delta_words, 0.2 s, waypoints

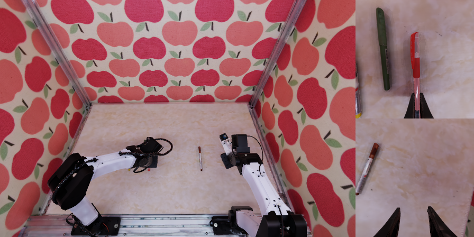R 247 777 395, 2 86 51, 92 -21 32, 43. L -153 849 408, 3 92 40, 100 0 -6, 8. Camera 886, -1 77 64, 100 1 0

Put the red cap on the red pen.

R right 36 down 1 near 11 tipnear 3 cw 8 tipleft 11 open 2 L left 3 down 22 away 4 tipaway 2 ccw 3 tipleft 1 close 8
